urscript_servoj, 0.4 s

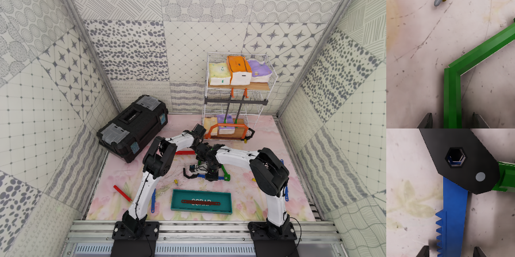R joints 46 117 78 -52 1 -39, 256 -45 19, 0 -1 -100, 99 -10 0, 43. L joints -33 136 100 -37 36 65, 369 -51 15, -13 -63 -77, -98 21 -1, 40. Camera -119 62 894, 63 -1 -78, 0 -100 1
servoj([0.7971, 2.0368, 1.3676, -0.9015, 0.0187, -0.6806]) # right
rq_move(137) # right
servoj([-0.5746, 2.3767, 1.7426, -0.6404, 0.6269, 1.1293]) # left
rq_move(146) # left

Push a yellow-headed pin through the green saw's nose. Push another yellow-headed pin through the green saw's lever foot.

servoj([0.8033, 1.9968, 1.4063, -0.9820, 0.0133, -0.6740]) # right
rq_move(135) # right
servoj([-0.5436, 2.3166, 1.7530, -0.7361, 0.6350, 1.1670]) # left
rq_move(145) # left
